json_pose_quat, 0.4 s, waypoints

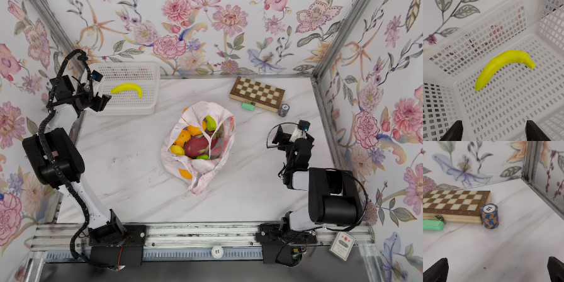R 375 -355 106, 94 -17 -29, -21 -97 -10, 95. L 541 418 147, 77 -22 -60, -45 -85 -28, 62. Camera -89 -37 931, 46 0 -89, -1 -100 -1
{"right": {"position": [0.375, -0.355, 0.106], "rotation": [0.023, 0.796, -0.112, 0.595], "gripper": 0.095}, "left": {"position": [0.541, 0.418, 0.147], "rotation": [0.017, -0.850, 0.276, -0.448], "gripper": 0.062}}

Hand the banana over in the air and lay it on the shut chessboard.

{"left": {"position": [0.564, 0.427, 0.131], "rotation": [0.004, -0.843, 0.323, -0.430]}}
